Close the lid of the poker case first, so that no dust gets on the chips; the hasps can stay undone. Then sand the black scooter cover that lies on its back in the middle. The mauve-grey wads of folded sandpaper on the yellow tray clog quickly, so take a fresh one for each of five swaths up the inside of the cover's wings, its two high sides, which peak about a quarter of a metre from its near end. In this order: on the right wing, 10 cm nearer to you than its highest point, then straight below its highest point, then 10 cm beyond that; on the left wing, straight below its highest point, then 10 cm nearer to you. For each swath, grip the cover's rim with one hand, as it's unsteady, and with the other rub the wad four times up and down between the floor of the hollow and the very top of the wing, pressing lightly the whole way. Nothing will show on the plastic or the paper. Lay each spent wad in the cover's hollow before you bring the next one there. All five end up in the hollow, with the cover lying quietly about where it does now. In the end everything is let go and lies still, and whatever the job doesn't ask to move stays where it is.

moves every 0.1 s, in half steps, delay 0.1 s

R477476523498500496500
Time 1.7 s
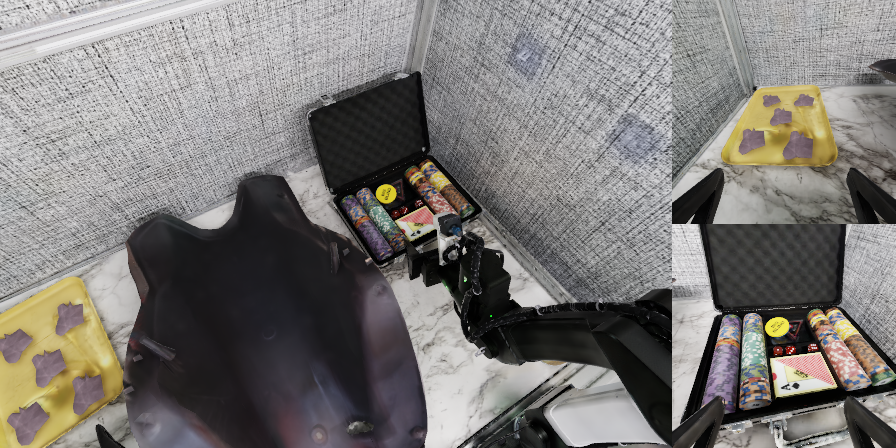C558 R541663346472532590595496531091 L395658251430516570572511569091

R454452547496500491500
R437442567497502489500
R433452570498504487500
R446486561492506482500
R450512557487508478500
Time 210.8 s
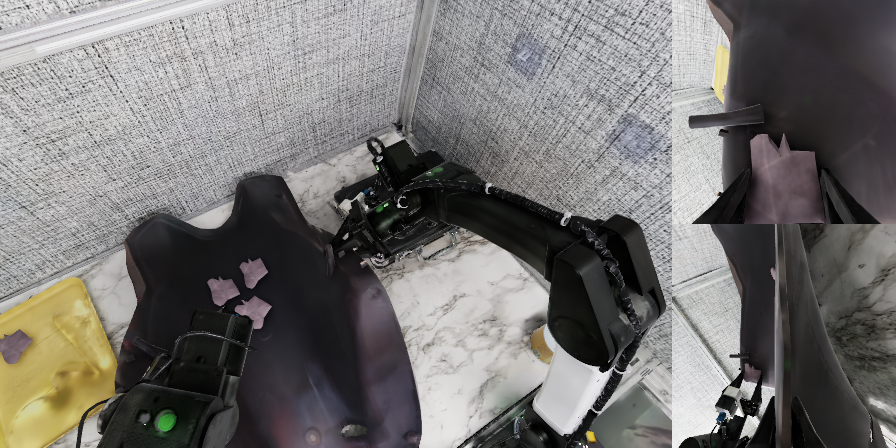C558 R491645325417547469555581478011 L436636270445579526574561470051

L437440437496514467490
L428436437503514463490
L471438459503514472490
L515444483500516484490
L539470493495516492490
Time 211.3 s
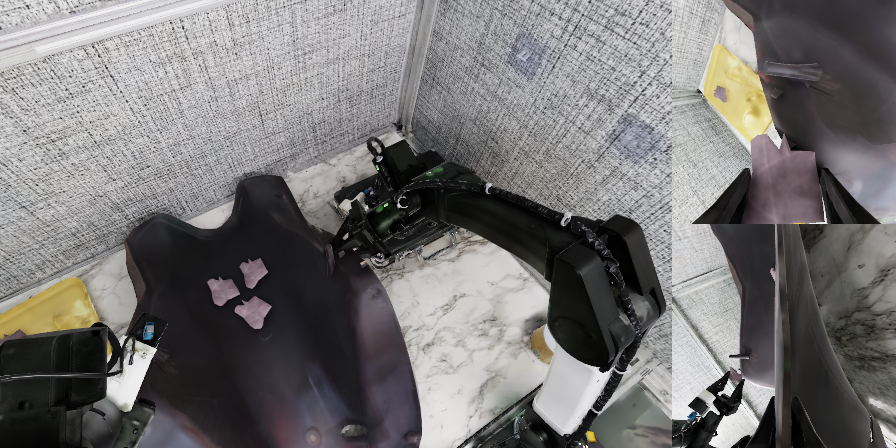C558 R491645325418547469555581478011 L424624263462587532584547472051

L557516513494522490490
L552558514489520487490
L546566516489518487490
L544566516492518486490
L541558517496518484490
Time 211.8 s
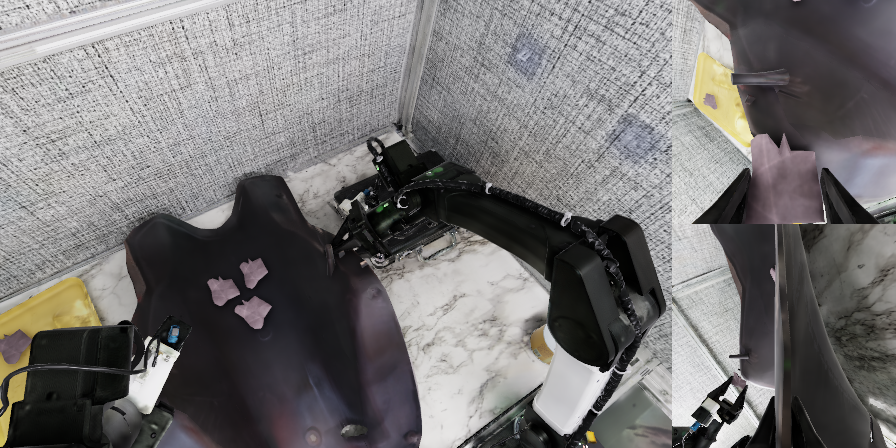C558 R491645325418547469555581478011 L431627264468590529583542462051

L543558521497514494490
L550564525495512504490
L558576527492510509490
L554582530494506510490
L561598534494502503490
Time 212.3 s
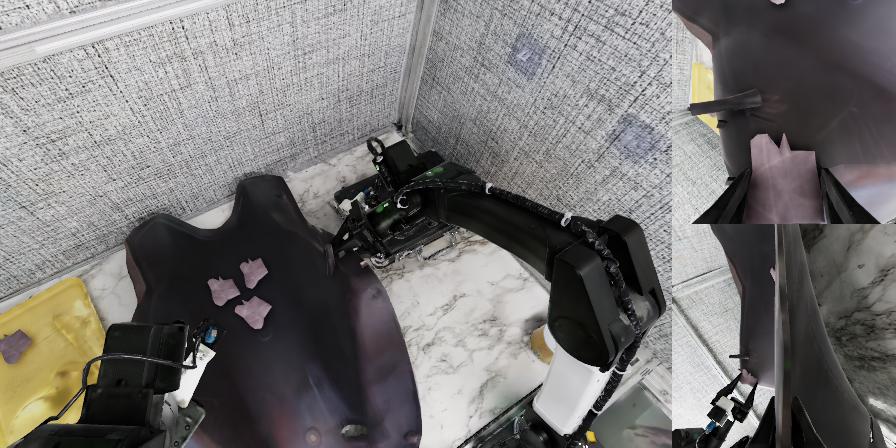C558 R491645325418547469555581478011 L437635267464589528578545456051

L548592528496496507490
L532582521500490507490
L524584514502486508490
L523592509501484505490
L522596506502482504490
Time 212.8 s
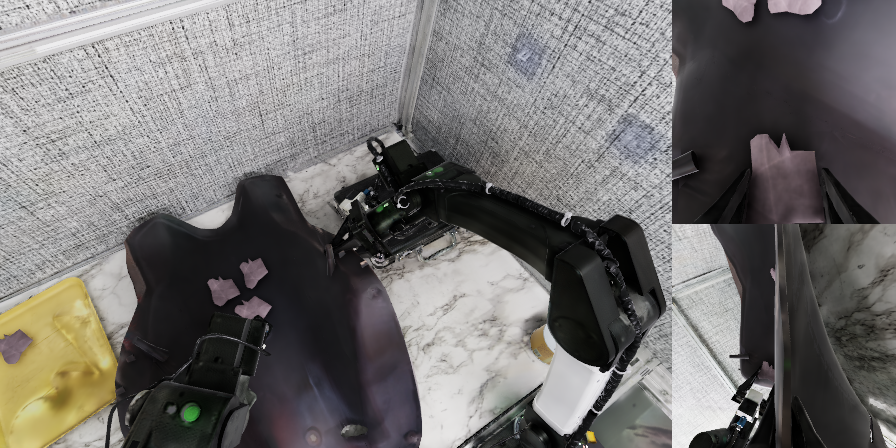C558 R491645325418547469555581478011 L446650272458587527575550456051

L523592504504480500490
L522592502505478499490
L526590504508474495490
L527590505509472493490
L540578512513470489490
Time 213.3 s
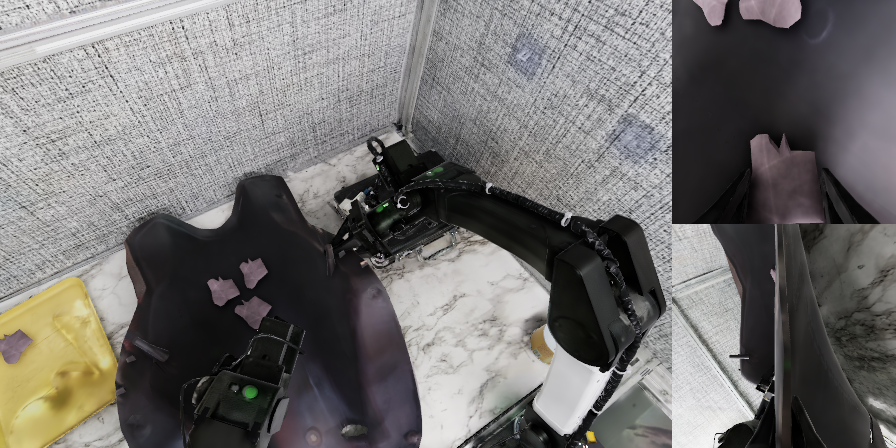C558 R491645325418547469555581478011 L451665276454585526578553466051

L548566517517472487490
L540544512514478488490
L541528517515478486490
L545526522515478483490
L550528525516480481490
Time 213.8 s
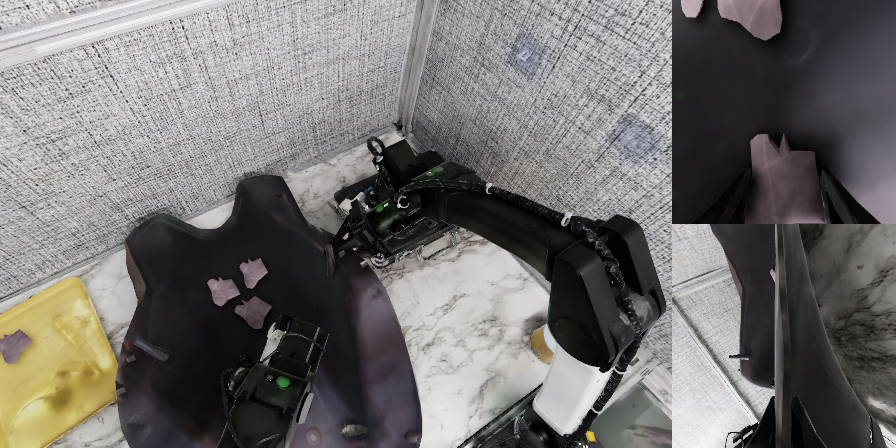C558 R491645325418547469555581478011 L457673278451584525583553482051

L548524521513482482490
L535520516511486486490
L516502512510490492490
L505486512509494496490
L505488512508496498490
